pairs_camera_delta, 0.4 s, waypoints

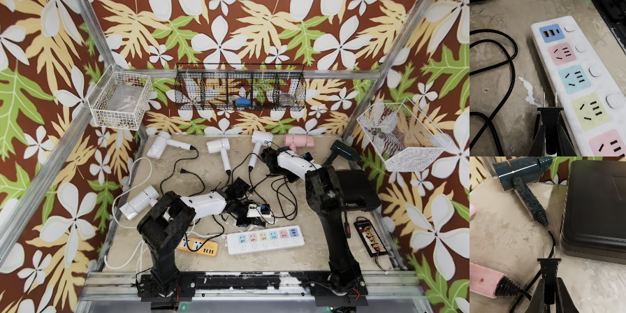R 319 74 994, 80 15 58, 26 78 -57, 13. L 98 268 856, 70 57 43, -22 74 -63, 13. Camera 887, 0 -62 -78

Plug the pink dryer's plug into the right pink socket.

R: position x=+0 y=+0 z=+0 rotation rx=-0.1 ry=+0.1 rz=+0.0 grip=-13 | L: position x=-1 y=-5 z=-5 rotation rx=+0.7 ry=+0.6 rz=-0.5 grip=-13
